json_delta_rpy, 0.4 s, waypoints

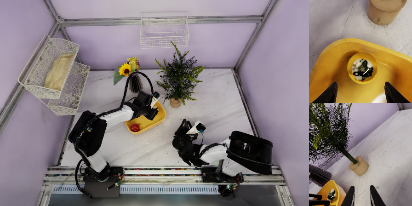R 244 -132 121, 98 -14 -13, -19 -79 -59, 21. L 350 55 69, 45 -37 -82, -66 -75 -3, 65. Camera -128 16 908, 53 2 -85, 0 -100 -3

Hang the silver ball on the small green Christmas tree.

{"right": {"position": {"x": -0.6, "y": -0.1, "z": 0.1}, "rotation": {"roll": 0.0, "pitch": -0.1, "yaw": 0.2}}, "left": {"position": {"x": 18.3, "y": -17.9, "z": -38.4}, "rotation": {"roll": -0.3, "pitch": -0.5, "yaw": -0.8}, "grip": 0.70}}
